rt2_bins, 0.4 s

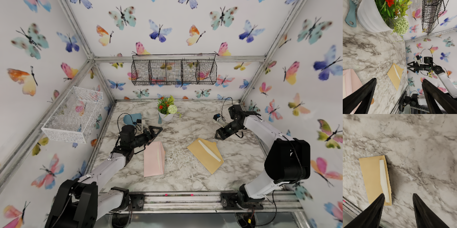R 335 -250 104, 12 28 -95, 53 -83 -18, 56. L 315 139 176, 58 -76 -31, -6 -42 91, 89. Camera -52 60 796, 63 0 -77, -1 -100 0

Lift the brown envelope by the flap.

0 123 136 121 126 165 151 97 124 93 141 80 145 105 0
